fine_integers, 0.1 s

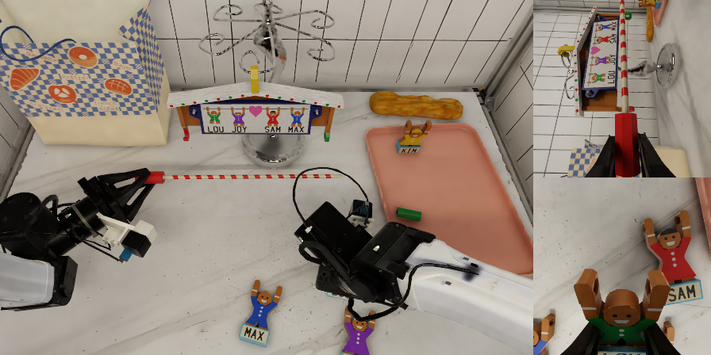R 235 -136 68, 33 -6 -94, -22 -97 -2, 40. L 374 206 154, 67 -74 0, -4 -4 -100, 20. Camera 4 5 714, 56 -1 -83, -1 -100 1
23488,-13603,6843,30586,-3523,5286,3978,37412,20604,15377,-7482,17937,-18313,1989

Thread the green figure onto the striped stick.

27795,-15132,9409,29700,-2489,9569,0,37416,20603,15351,-7485,17939,-18313,0
